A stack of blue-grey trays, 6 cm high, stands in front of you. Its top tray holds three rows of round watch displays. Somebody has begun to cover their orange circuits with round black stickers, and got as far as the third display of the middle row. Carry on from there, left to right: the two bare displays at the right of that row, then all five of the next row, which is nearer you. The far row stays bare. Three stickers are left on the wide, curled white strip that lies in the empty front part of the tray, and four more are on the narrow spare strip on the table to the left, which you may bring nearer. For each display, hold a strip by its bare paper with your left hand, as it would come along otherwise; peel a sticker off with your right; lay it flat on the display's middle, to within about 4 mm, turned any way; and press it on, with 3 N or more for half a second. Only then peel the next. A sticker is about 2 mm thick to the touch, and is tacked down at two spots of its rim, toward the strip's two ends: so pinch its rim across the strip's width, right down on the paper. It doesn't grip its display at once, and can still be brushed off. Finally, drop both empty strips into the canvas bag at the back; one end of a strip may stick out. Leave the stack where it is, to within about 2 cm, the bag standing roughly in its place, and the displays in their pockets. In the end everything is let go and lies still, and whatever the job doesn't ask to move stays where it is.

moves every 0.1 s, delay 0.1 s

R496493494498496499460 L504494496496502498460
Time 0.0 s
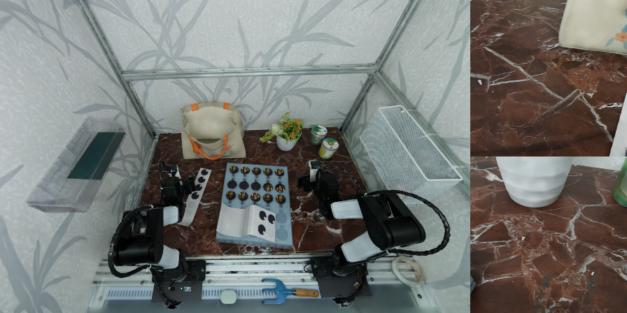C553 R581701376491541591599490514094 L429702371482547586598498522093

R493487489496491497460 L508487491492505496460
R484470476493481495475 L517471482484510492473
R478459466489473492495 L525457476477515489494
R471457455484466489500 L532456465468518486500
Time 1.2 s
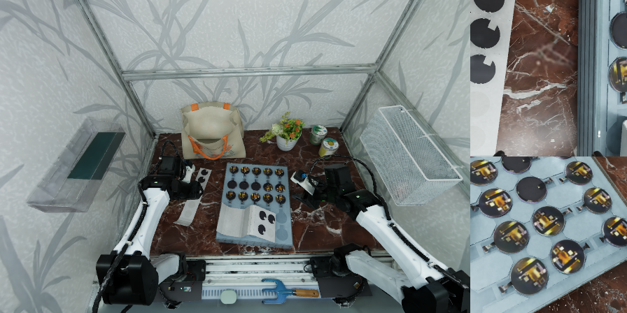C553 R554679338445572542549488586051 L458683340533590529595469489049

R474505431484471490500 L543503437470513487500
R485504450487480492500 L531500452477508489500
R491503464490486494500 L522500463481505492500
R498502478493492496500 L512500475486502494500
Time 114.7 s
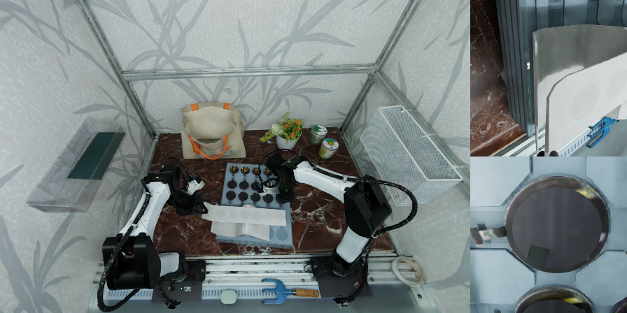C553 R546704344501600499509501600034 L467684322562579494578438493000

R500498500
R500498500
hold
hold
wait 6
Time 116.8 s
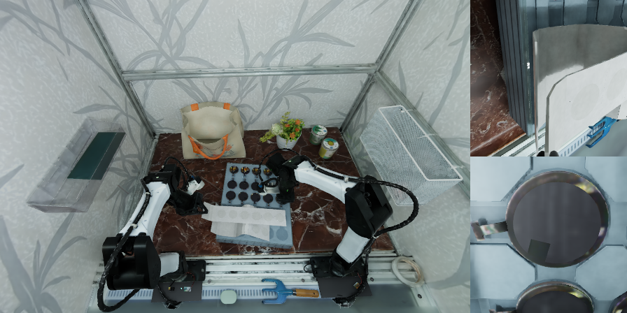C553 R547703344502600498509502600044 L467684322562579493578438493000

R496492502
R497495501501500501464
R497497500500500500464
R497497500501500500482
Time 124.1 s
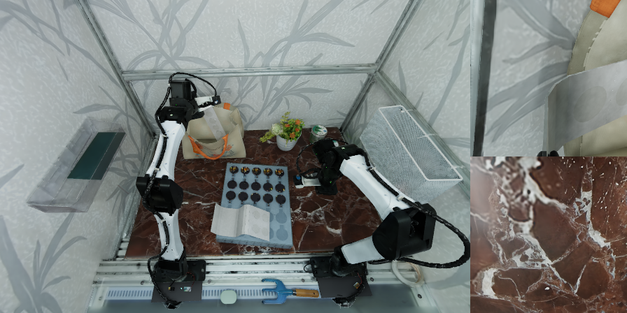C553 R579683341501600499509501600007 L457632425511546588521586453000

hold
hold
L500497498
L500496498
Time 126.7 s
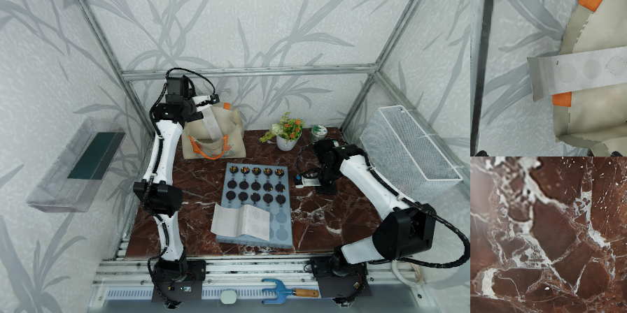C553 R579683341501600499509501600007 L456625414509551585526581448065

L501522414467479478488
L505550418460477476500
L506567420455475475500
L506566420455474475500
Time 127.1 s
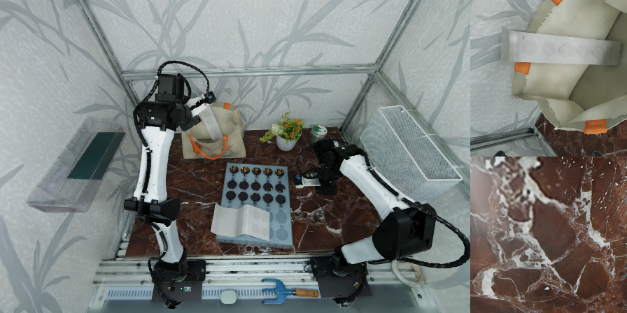C553 R579683341501600499509501600007 L457622389508568573550561439048

L508561421458474474500
L511558420461474474500
L513560423464475474500
L515562429467476475500
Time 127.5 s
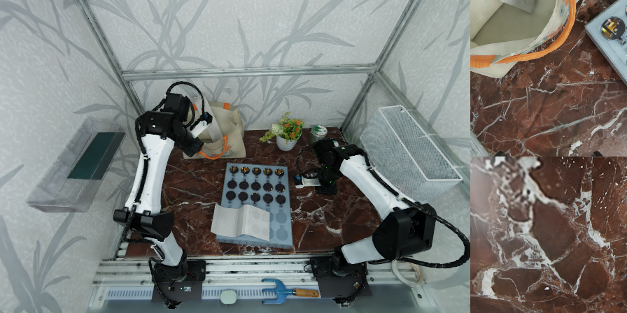C553 R579683341501600499509501600007 L459641365511590543575521437048

L516565435468477475500
L518565442470477476500
L517564446471477476500
L517563447472477476500
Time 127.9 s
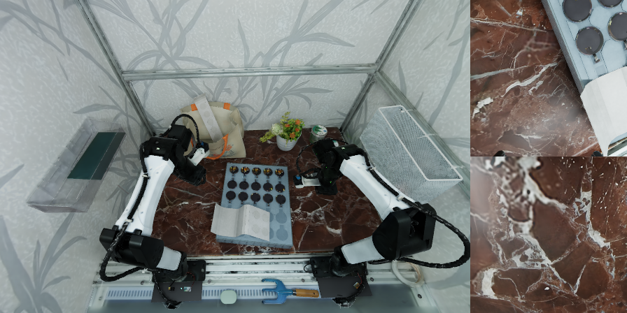C553 R579683341501600499509501600007 L462662342523596515588486454048

L516555452475479477500
L516548457478481479500
L515532471484486483500
L513522479487489487500
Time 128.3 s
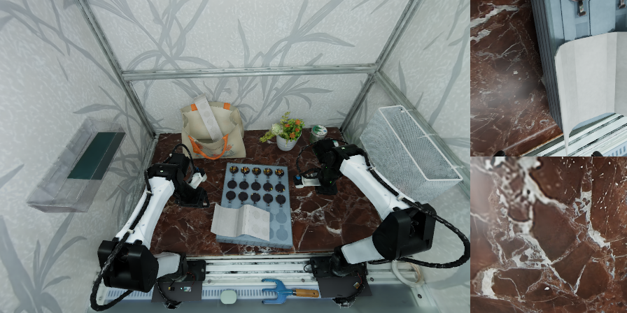C553 R579683341501600499509501600007 L464681326539592499590462479048

L510510489491493491500
L506505493493495493500
L504502494495497495500
L503502494495498496500
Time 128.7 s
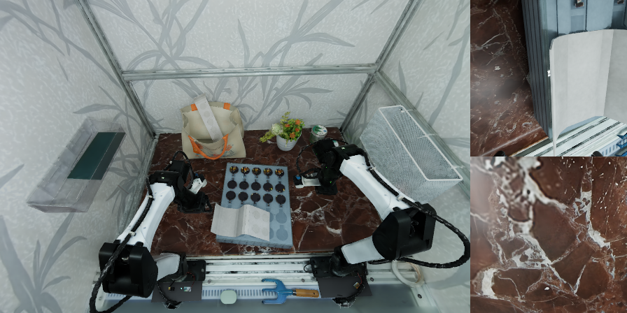C553 R579683341501600499509501600007 L466684324546589498588455486048

L503502492494499497500
L502502492494499497500
L502503492494499498500
L501503493494499499500
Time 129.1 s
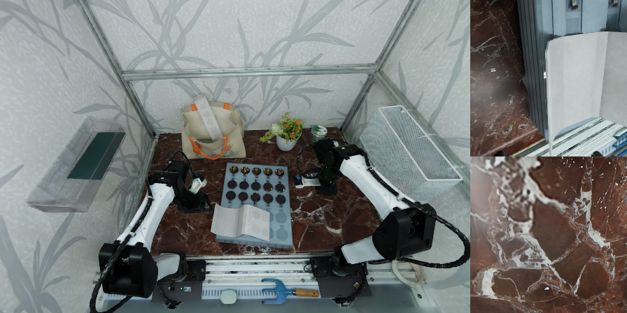C553 R579683341501600499509501600007 L467684323548588498587452487048

L500502494495499500500
L500502497497500500500
hold
hold
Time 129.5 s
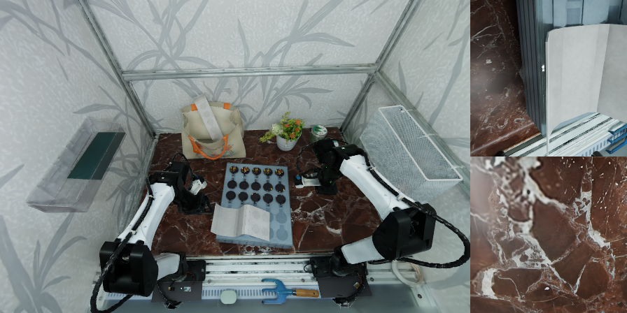C553 R579683341501600499509501600007 L467684322548587494587451490048

hold
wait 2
L504508500
L509517500
L513523501
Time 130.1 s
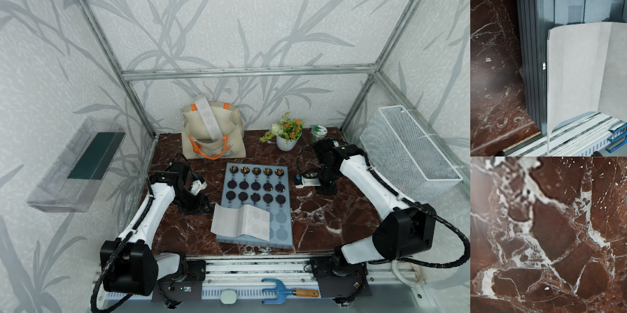C553 R579683341501600499509501600007 L467686321548587493587451491048

L516523505
L515521509504499500500
L515520510505499500500
L513518510505499500500
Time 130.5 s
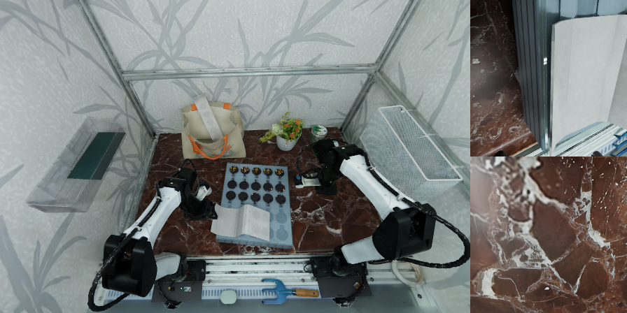C553 R579683341501600499509501600007 L471694319548587490587451491048

L512516510505499500500
L508510510504499500500
L505505510504499500500
L503501509504499500460
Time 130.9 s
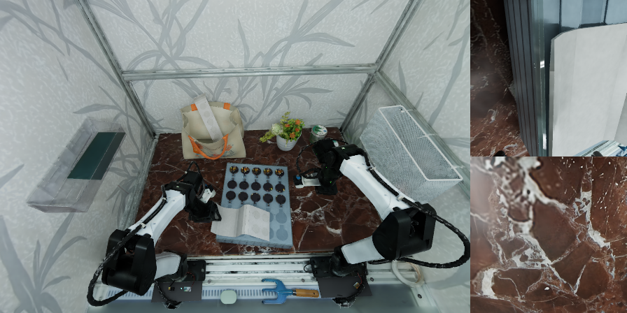C553 R579683341501600499509501600007 L474698319548587491587451491048

L502500507504499500460
L502500506503500500471
L501500505503500500492
L501500504
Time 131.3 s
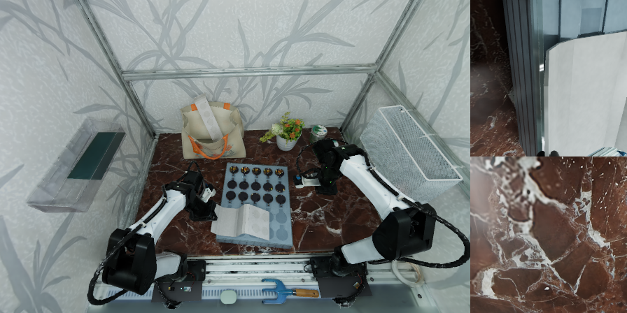C553 R579683341501600499509501600007 L475699320549587492587451491001

L500500503
L500500502
L497489502503500501500
L495478502504500502500
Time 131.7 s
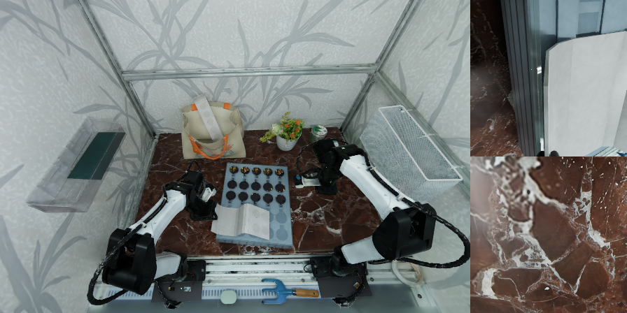C553 R579683341501600499509501600007 L475699321549587493587451491001

L491453504508499502500
L489431505512499503500
L486417507514499504500
L482416506514498505500
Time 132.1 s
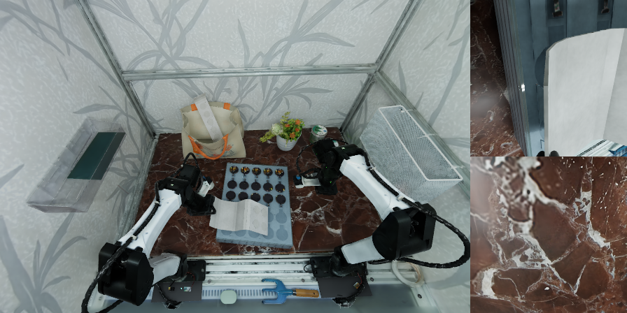C553 R579683341501600499509501600007 L474684324548588503587453486001

L481422513518497507500
L482427521522497509500
L484428530527497510500
L484427537531496511500
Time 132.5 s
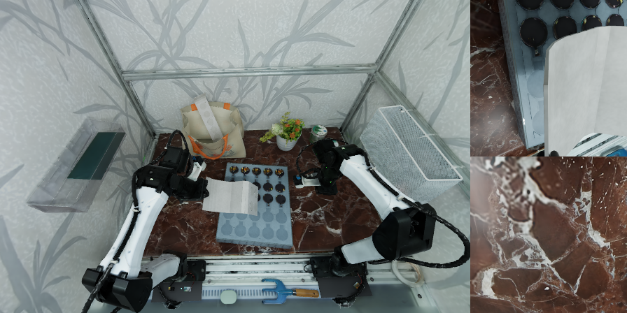C553 R579683341501600499509501600007 L470658331544586525590461479001

L485428543532496511500
L485429546533495512500
L486426550535495511500
L487422553537495511500
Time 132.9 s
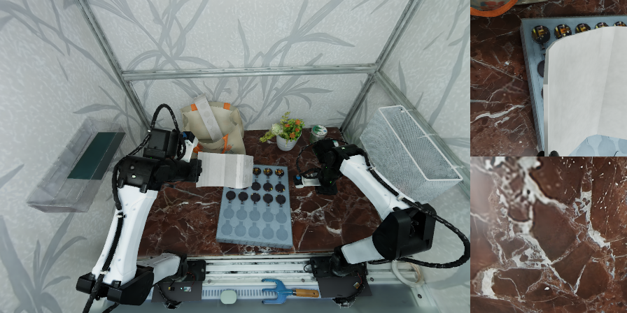C553 R579683341501600499509501600007 L467635343535577553593476473001

L485421557539496513500
L484420561540497515500
L480429568538500523500
L477435573536502531500
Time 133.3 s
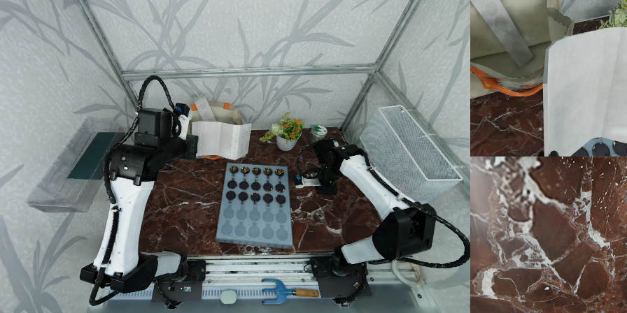C553 R579683341501600499509501600007 L464615358526559576595496470001

L473441578535502537500
L471444578534503540500
L471442577534504541500
L471438575535504542500
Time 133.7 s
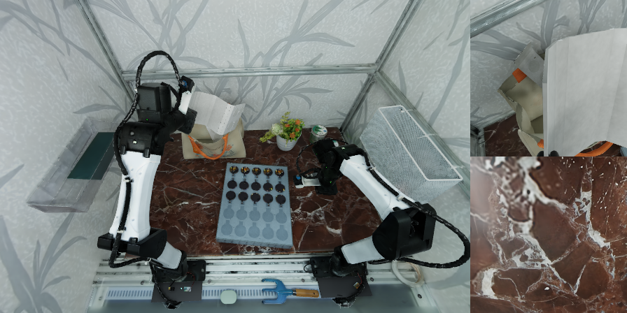C553 R579683341501600499509501600007 L458604382514543589589534470001

L479453569531507543500
L486470562525508544500
L497502552514511545500
L505523546507513546500
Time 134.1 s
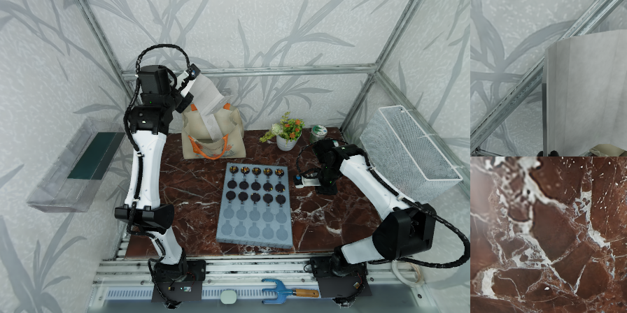C553 R579683341501600499509501600007 L452598404508527596565571474001

L509544536501512537500
L511558532498511528500
L511567527496508519500
L512560521499507513500
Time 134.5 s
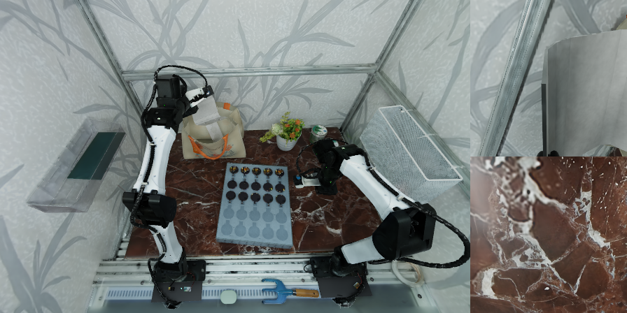C553 R579683341501600499509501600007 L453620415509538592534586461001

L511544518502505508500
L509531516505504506500
L505510515508503504500
L503503514508502503500
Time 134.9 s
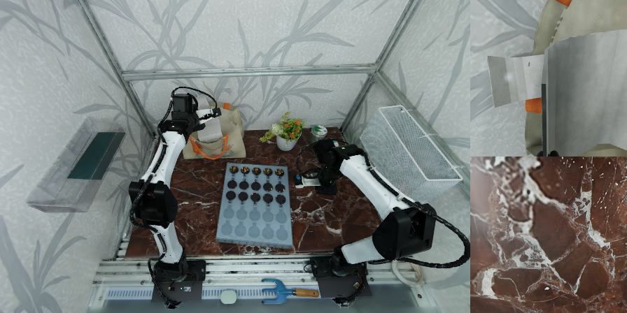C553 R579683341501600499509501600007 L457644418510549587523583450001

L501494512508501502500
L500491510507500501500
L500492508506500501500
L500493507505500500500
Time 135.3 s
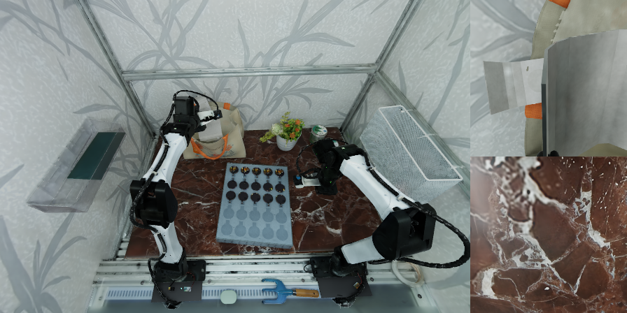C553 R579683341501600499509501600007 L457645419511547588522585452001

L500494507504500500500
L500494507504500500500
L499495506503500501500
L499496505
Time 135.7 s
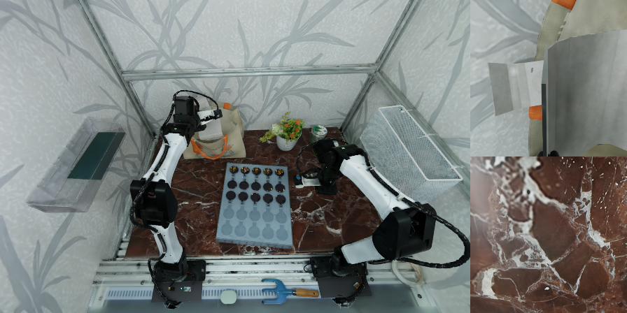C553 R579683341501600499509501600007 L458644420511545589522586454001

L499497503
L500496502
L500494501
L500494501
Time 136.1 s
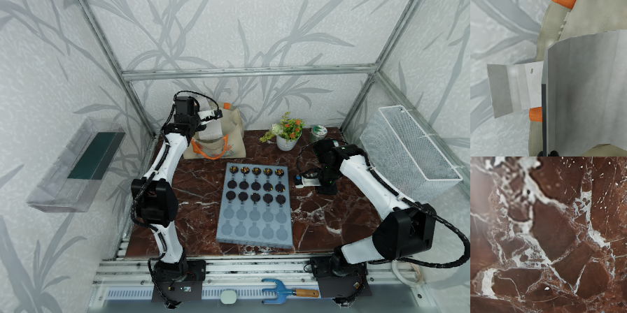C553 R579683341501600499509501600007 L458645421511545589521586454001

L500496500
hold
hold
hold
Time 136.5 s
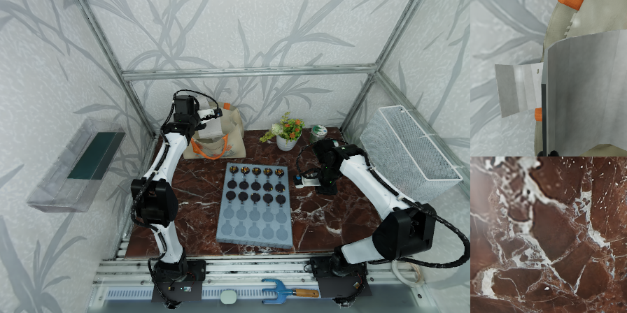C553 R579683341501600499509501600007 L457644421510544589521587455001

L500500499500500499540
L500501499500500499540
L500500499500500499540
L500501499500500500531
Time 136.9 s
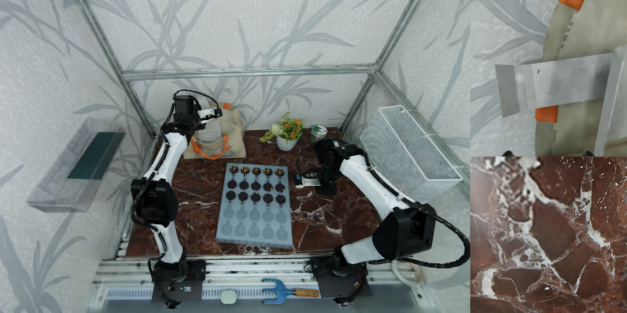C553 R579683341501600499509501600007 L457643421510543590521587455042

L500501499500500500524
L500501499500500500509
L500502499
L500502499
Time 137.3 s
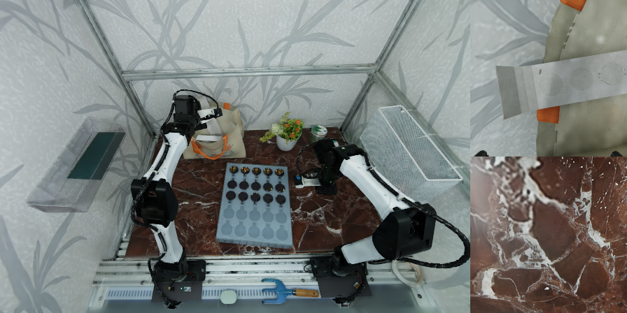C553 R579683341501600499509501600007 L457643421510543590521587456069

L500502499
L500497489
L500491479
L500476458
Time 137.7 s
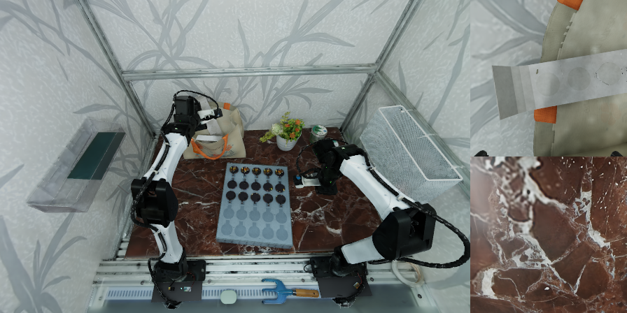C553 R579683341501600499509501600007 L457645421510544589521587455069

L500457440
L500449433
L499452435
L498472452
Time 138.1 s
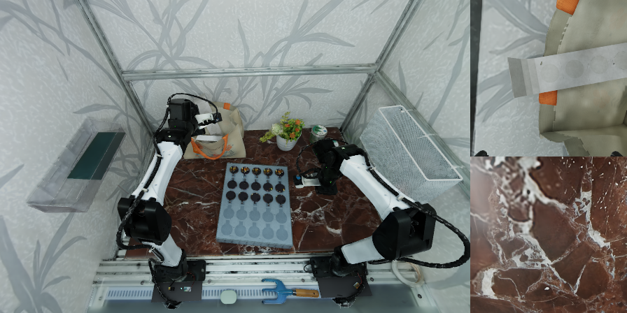C553 R579683341501600499509501600007 L458633404511541591520588458069

L497493467495499500500
L497509483493498500500
L498514491493499500500
L498511494495499500500
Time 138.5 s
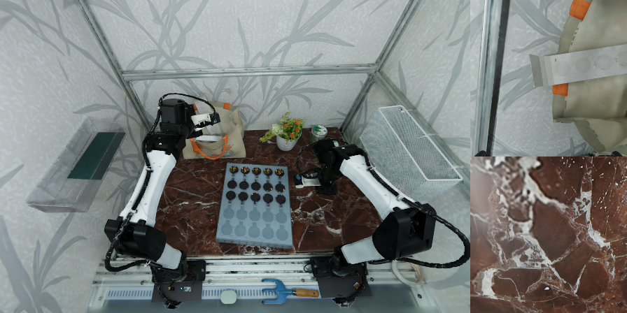C553 R579683341501600499509501600007 L458626395512540591521589459069

L499506495496499500500
L499503495
L499502495
L499500496
